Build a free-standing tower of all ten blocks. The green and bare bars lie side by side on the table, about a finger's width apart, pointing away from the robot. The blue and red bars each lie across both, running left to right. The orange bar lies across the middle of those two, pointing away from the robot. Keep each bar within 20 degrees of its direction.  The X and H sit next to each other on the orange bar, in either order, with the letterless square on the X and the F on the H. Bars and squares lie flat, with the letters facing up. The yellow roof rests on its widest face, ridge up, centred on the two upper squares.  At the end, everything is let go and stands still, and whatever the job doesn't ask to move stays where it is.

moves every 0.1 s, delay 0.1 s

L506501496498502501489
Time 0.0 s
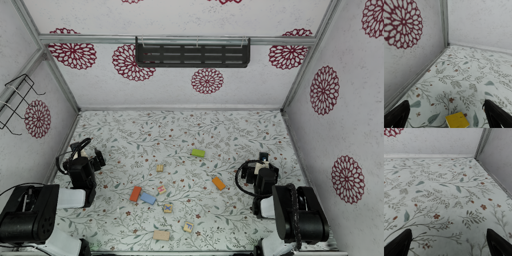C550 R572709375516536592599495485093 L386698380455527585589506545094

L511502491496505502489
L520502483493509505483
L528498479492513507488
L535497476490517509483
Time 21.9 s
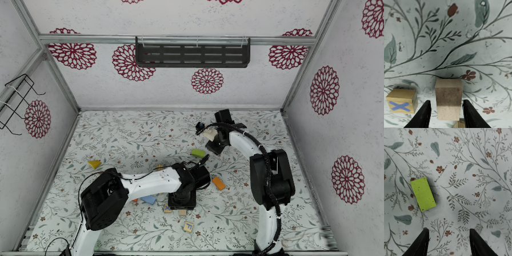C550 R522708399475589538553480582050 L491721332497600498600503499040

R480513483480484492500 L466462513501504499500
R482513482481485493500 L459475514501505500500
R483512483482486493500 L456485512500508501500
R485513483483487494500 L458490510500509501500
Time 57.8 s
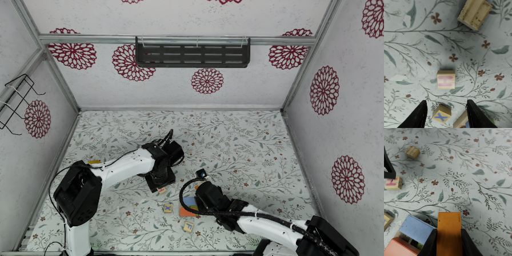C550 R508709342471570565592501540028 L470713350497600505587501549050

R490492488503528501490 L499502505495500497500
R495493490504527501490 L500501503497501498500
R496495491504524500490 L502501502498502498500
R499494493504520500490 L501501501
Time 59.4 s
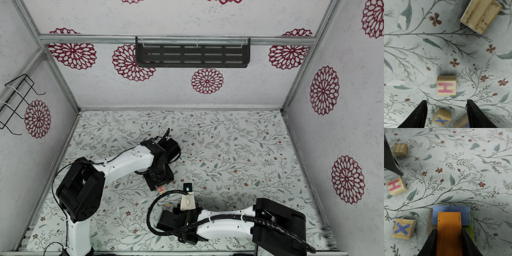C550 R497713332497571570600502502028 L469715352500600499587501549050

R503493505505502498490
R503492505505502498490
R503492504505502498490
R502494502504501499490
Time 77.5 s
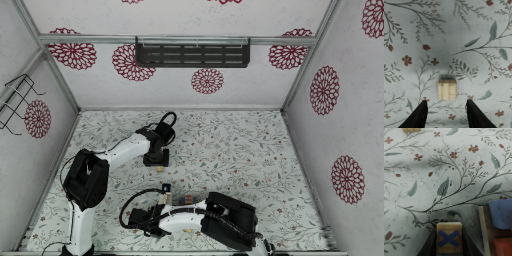C550 R477724332505580560600500492029 L464715378498598520600502501049

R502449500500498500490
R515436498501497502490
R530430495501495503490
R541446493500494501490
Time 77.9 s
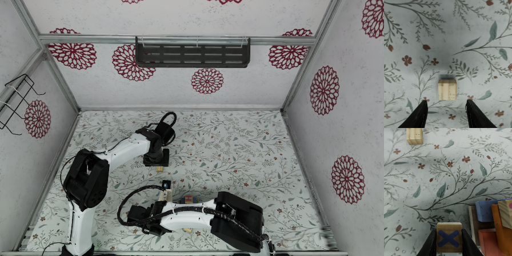C550 R479714331504579561600501493029 L464715378498598520600502501049

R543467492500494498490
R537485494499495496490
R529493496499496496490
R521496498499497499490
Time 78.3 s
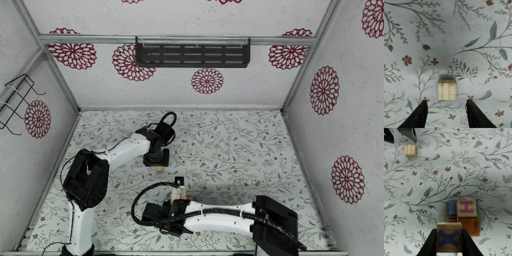C550 R491704329501579561600501497029 L464715378498598520600502501049

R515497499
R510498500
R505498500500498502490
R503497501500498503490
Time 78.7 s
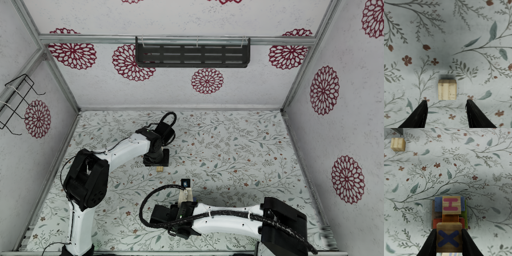C550 R497706328503579561600498498029 L464715378498598520600502501049

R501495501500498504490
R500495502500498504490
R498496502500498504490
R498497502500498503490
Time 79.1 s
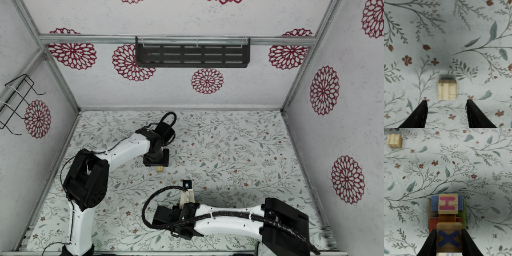C550 R498707327502580560600497499029 L464715378498598520600502501049

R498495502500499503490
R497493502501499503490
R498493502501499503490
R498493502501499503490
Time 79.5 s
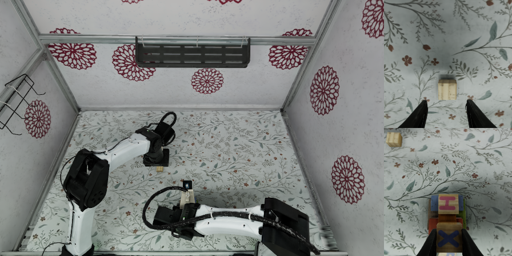C550 R498708327502580560600498500029 L464715378498598520600502501049

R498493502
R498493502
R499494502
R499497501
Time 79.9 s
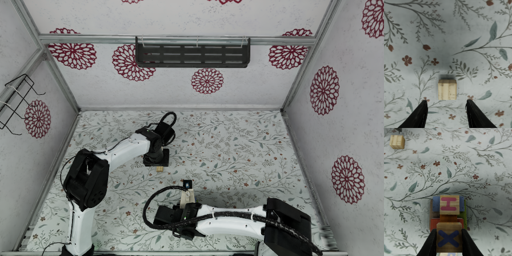C550 R497707328500579561600500500029 L464715378498598520600502501049

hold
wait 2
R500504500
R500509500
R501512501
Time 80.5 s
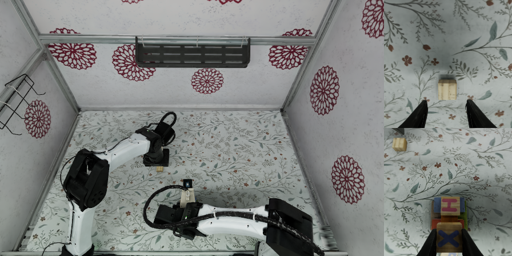C550 R497707328499579561600501501029 L464715378498598520600502501049

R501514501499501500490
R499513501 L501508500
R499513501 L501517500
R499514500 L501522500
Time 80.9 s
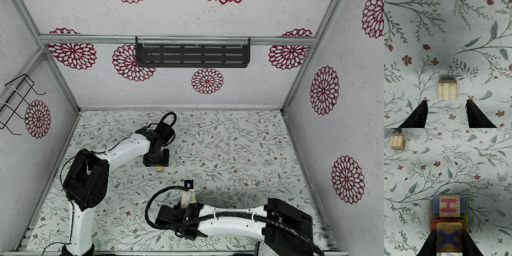C550 R497709328498579561600502500029 L464716377498598520600502501049

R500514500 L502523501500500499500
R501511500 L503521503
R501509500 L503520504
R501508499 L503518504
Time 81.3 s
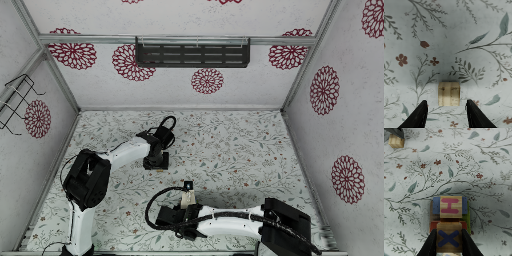C550 R497710328498579561600503500029 L464720377498598521600502501049

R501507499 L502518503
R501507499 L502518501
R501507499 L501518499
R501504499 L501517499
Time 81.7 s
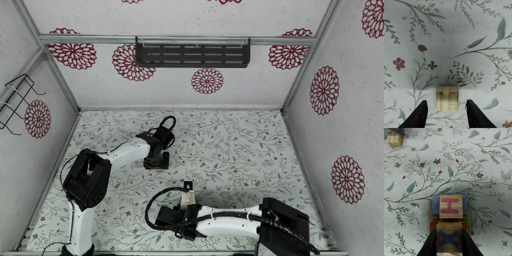C550 R497712328499579561600501500029 L464720378499597522600500501049

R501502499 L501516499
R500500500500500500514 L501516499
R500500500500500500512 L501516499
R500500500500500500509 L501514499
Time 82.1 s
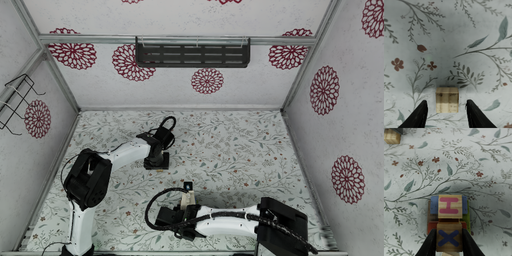C550 R497712328499579561600501500036 L464722378499598522600501501049

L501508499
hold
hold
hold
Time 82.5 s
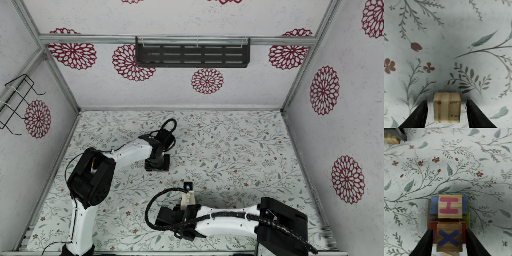C550 R497712328499579561600501500040 L464725377498598520600501501049

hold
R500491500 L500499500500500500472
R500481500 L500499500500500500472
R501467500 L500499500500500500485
